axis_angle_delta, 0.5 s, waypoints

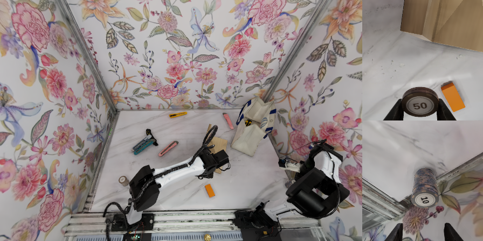R 157 -542 108, -12 -16 -98, 80 -61 0, 49. L 205 -32 121, 26 1 -96, -17 -98 -5, 38. Camera -89 79 899, 63 -2 -77, -2 -100 1

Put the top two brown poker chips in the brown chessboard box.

right position: 0.0 0.0 0.0; gripper: 4.9
left position: 4.7 -7.6 -2.5; rotation: -0.03 -0.52 -0.85 9.0; gripper: 2.7
